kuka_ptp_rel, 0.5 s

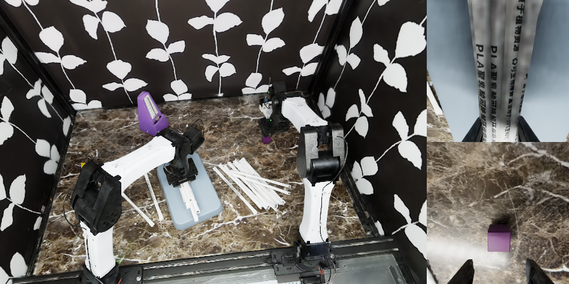R joints 1 121 98 -54 -3 -11, 464 -292 73, 23 5 -97, 20 -98 0, 53. L joints -40 115 92 -69 -1 -59, 279 61 77, -3 2 -100, 30 -95 -3, 33. Camera -117 -30 879, 57 -3 -82, -10 -99 -3

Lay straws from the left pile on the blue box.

R: GRIP(52.3)
L: PTP_REL {A1 0.26, A2 -0.35, A3 -0.51, A4 0.54, A5 0.01, A6 -0.23}
L: GRIP(30.7)
